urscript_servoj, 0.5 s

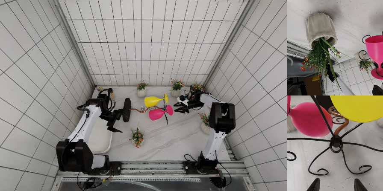R joints -6 117 84 -58 -63 -90, 383 -190 131, 5 89 -46, 100 -8 -3, 43. L joints -2 79 69 -80 41 -67, 213 183 207, -4 -66 -75, 89 -36 27, 93. Camera -124 66 878, 65 -1 -76, -1 -100 1
servoj([-0.0982, 2.0353, 1.4597, -1.0195, -1.1000, -1.5695]) # right
rq_move(137) # right
servoj([-0.0335, 1.3736, 1.2001, -1.3907, 0.7190, -1.1636]) # left
rq_move(1) # left

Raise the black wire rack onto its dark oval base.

servoj([-0.0851, 2.0418, 1.4648, -1.0133, -1.1835, -1.5764]) # right
rq_move(139) # right
rq_move(0) # left
